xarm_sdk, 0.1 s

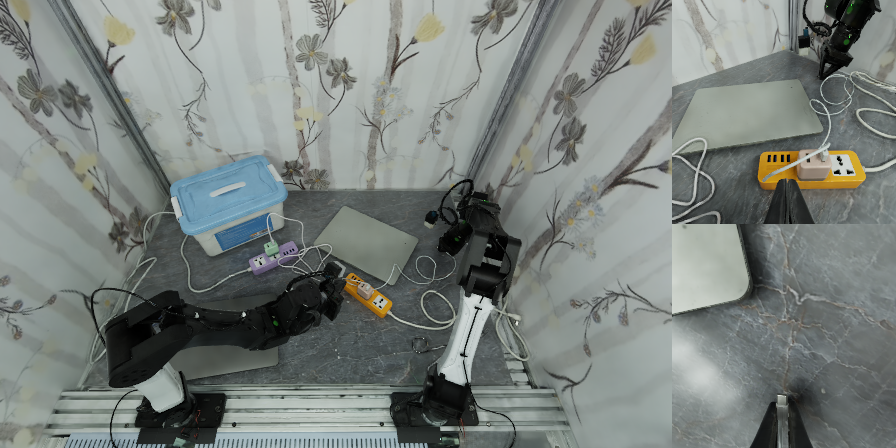R 470 -430 18, 19 23 -95, 72 -69 -2, 6. L 273 -86 137, 70 -63 -34, -67 -74 -1, 0. Camera -127 -68 887, 63 0 -78, 0 -100 0
right.set_servo_cartesian([469.9, -429.8, 17.9, -178.7, -17.2, 46.0])
right.set_gripper_position(58)
left.set_servo_cartesian([272.6, -85.8, 137.1, -178.4, -69.9, -43.5])
left.set_gripper_position(0)

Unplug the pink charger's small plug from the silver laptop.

right.set_gripper_position(0)
left.set_servo_cartesian([264.8, -96.1, 112.0, -179.2, -71.6, -42.0])
